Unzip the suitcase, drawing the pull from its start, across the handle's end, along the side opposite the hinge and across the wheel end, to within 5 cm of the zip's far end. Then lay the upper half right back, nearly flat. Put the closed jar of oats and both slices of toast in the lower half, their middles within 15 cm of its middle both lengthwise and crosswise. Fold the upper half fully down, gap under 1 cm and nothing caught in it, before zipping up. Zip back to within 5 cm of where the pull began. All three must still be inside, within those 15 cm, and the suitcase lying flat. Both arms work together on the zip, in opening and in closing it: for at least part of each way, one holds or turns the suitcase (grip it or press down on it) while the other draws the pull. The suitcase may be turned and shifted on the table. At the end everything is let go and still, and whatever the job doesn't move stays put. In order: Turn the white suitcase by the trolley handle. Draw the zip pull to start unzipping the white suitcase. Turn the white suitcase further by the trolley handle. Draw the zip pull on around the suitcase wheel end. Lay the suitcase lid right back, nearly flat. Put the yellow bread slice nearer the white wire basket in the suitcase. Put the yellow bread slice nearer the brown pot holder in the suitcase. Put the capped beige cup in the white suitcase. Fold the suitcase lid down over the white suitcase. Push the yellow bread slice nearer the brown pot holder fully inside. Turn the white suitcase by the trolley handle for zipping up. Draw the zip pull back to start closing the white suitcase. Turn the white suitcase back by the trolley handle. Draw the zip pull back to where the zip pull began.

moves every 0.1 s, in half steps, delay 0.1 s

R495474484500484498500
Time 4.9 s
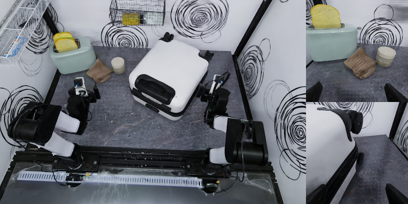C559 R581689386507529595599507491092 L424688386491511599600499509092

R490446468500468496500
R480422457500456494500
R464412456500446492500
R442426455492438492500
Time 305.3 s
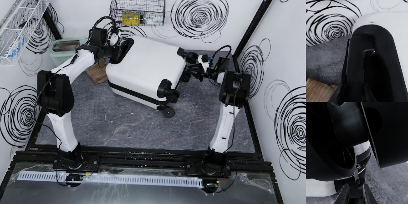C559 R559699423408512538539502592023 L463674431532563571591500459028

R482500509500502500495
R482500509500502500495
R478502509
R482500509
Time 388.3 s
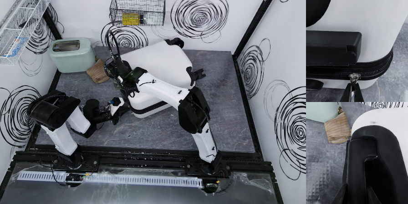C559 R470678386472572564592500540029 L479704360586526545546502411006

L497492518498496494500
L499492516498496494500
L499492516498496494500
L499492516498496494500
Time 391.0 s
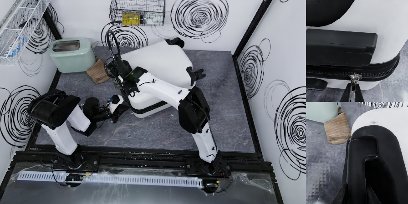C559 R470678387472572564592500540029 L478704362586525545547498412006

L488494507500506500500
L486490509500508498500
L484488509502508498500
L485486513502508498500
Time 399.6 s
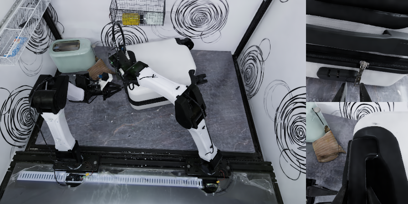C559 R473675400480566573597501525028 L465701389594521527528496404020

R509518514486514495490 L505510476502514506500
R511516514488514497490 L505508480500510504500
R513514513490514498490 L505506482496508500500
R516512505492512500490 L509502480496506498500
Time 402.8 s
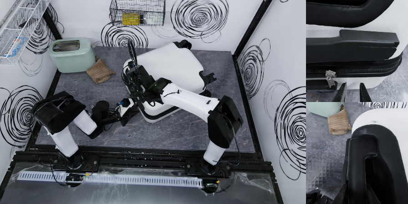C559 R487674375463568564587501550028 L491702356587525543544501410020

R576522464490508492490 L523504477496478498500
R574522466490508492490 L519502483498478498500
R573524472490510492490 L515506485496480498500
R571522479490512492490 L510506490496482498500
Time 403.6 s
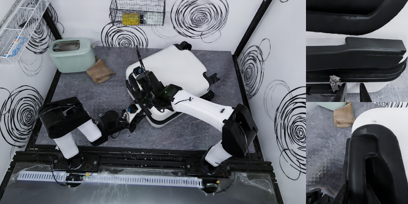C559 R493674366458568560582501557028 L499701350581524553554502416020

R568520491492516492490 L514512489496492500500
R570522493492518492490 L512512491496492500500
R566520497492518492490 L510510494496492500500
R564520501492520492490 L504510496496494500500
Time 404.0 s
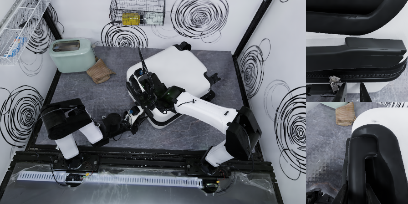C559 R494674364457568559581501559028 L501701348580524555556502417020

R560520503492522492490 L502512500496494500500
R560520505492522492490 L500514500494496500500
R560520505492522492490 L500514500494496500500
R560520505492522492490 L500514500
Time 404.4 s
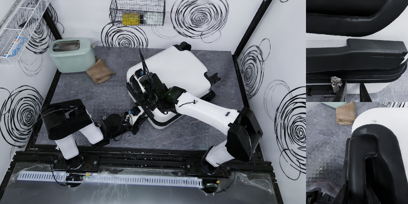C559 R495674364456569558581501559028 L501701348580523555557502418020

R556520507492522492490 L500510500
R549520510492522492490 L502504498
R543518510494520494490
R534518506494518494490
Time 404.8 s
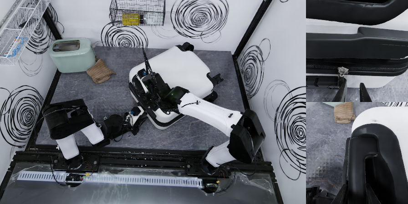C559 R498674364458569558582501558028 L501702348579525557558501419020

R530518505494516494490
R524518503496514494490
R518516501496510494490
R514516499496508494490
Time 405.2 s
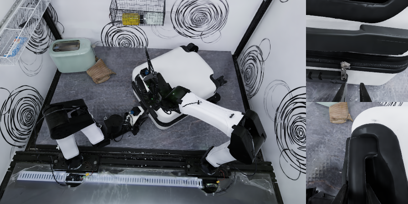C559 R500675365461570560584501554028 L501702348579525557558500419020

R510516498496504496490
R506516496496502496490
R502516496
R502516496
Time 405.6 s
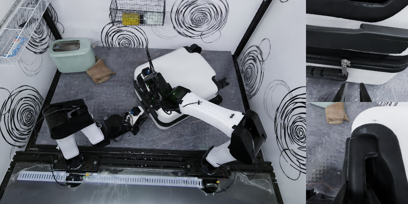C559 R501674365463570561586501551028 L501702348579525556558500419020

R502514496
R502514496
R502514496
R502514496
R502514496
R502514496
R502514496
R502514496
R500514498 L494500506500502500500
R498514502496504496490 L490500510502506500500
R496514504496504496490 L487500515502508500500
R494514506496506496490 L485502517502510502500
R494514508496508496490 L488502511500510502500
R492512510496508496490 L490502506500512502500
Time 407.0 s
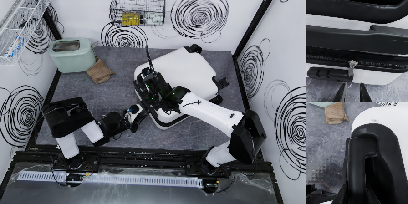C559 R501675365464570562586501550028 L499702351580524555557500418020

R490512510496508498490 L490502506500512502500
R490510508496506498490 L492502504500510502500
R488510505 L494502502500508502500
R486510505 L496502500500508502500
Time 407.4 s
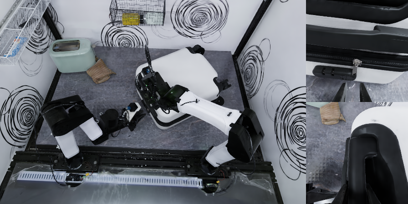C559 R502675367467570563589500546028 L498702352582524552554500416020

R486510503 L494502502
R484510501 L494504502
R486508501 L496504500
R486508499 L496504500
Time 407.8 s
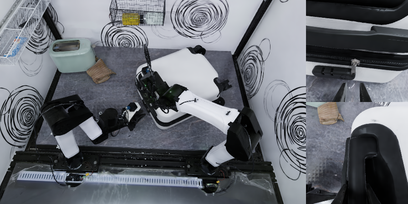C559 R502675367469571563589499545028 L498702352583524550552500415020

R488506499 L496504502
R490506498 L496504502
R488506499 L496504500
R490506498 L498504500
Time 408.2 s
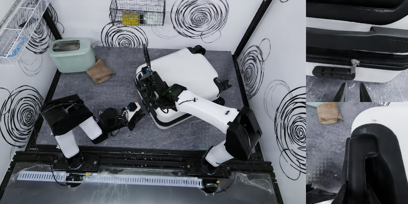C559 R502675367469571563589499545028 L498702352583524550551500414020

R490506498 L498504500
R490506498
R488506499
R490506498
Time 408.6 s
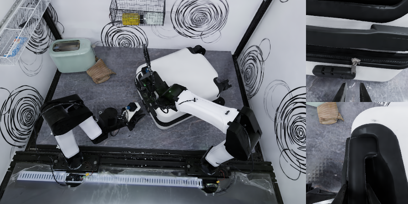C559 R502675367469571563589499545028 L498702352583525550551500414020

R490506498
R492508496
R492508496
R492508498 L506498504
R494508500496498500490 L512498509500502500500
R494508502 L519498513500504500500
R496508504494500500490 L521500515500506500500
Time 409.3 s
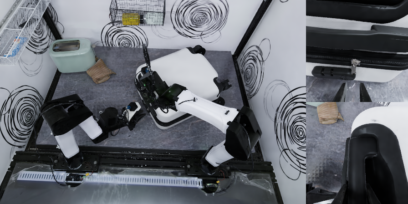C559 R501676368470572563589499545028 L499702353583524549551500414020

R496508504 L514508509
R498506504 L512514507498506502500
R500506504 L512512507498506502500
R500506504 L512508507
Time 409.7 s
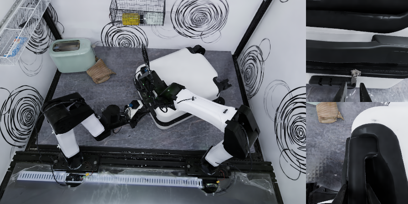C559 R501676368470572562589498545028 L501702355585524548549500413020

R500506504 L512504505
R500504504 L510506506498504502500
R500506504 L510510506
R500506504 L508510506
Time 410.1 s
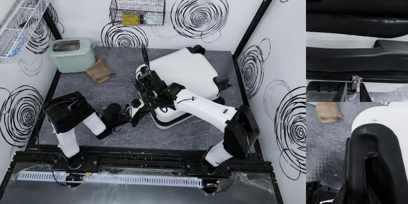C559 R501676368470572562589498545028 L502701356586523546548500412020

R500506504 L506512502
R500506504 L504510502
R500506504 L502508502
R500506504 L502508502
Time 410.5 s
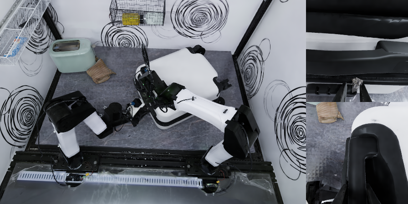C559 R501676368470572562589498545028 L503702357586524546547500412020

R500506504 L502506502
R500506504 L502506502
R500506504 L500506500
R500506504 L500506498
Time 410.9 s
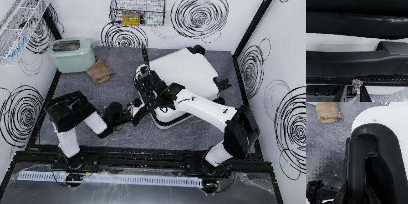C559 R501676368470572562589498545028 L504702357586524545547500412020

R500506504 L498506498
R500506504 L498506498
R500506504 L498506498
R500506504 L498506498
R500506504 L498506498
R500506504 L498506498
R500506504 L498502496500502500500
R500506504 L498498494502502498500
R500506504 L498498492
R500506504 L498496492
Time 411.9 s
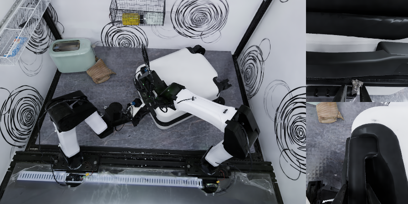C559 R501676368470572562589498545028 L504702357586523545547500411020

R500506504 L498496492502502498495
R500506504 L498496492500502498495
R500506504 L498496492500500498494
R500506504 L498496494502500498494
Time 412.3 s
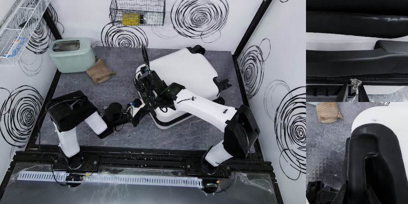C559 R501676368470572562589498545028 L504702356586523545546500411015

R500506504 L498494496502500498495
R500506504 L498494500502498498495
R500506504 L500492500502498496495
R500506504 L500492500502500496495
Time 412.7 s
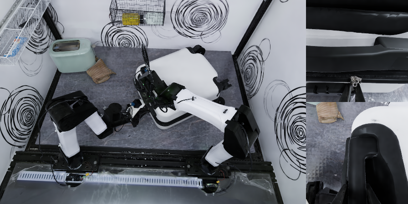C559 R501676368470572562589498545028 L503702356586524545546500411007

R500506504 L500492500502500496495
R500506504 L500492500502500498495
R500506504 L500492498500500498495
R500506504 L500494500500500498507
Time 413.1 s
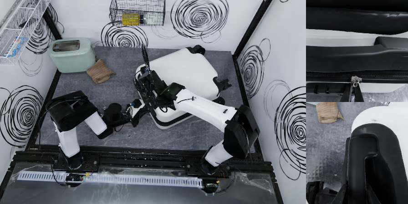C559 R501676368470572562589498545028 L503702356586523545546501411006

R500506504 L500494500
R500506504 L500494500
R500506504 L500494500
R500506504 L500494500
R500506504 L500494500
R500506504 L500494498
R500506504 L500494498
R500506504 L500494500
R500506504 L500494500
R500506504 L500494498
R500506504 L500494498
R500506504 L500494500
R500506504 L498494502
R500506504 L494496504500498498500
R500506504 L490496510
R500506504 L489496515
R500506504 L485496521500496498500
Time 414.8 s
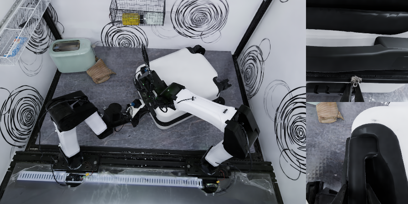C559 R501676368470572562589498545028 L503702356586523545546501411006

R502506502 L483494527
R502506502 L483496527502494498500
R502506502 L483496531502494498500
R502504502 L482496535502492498500
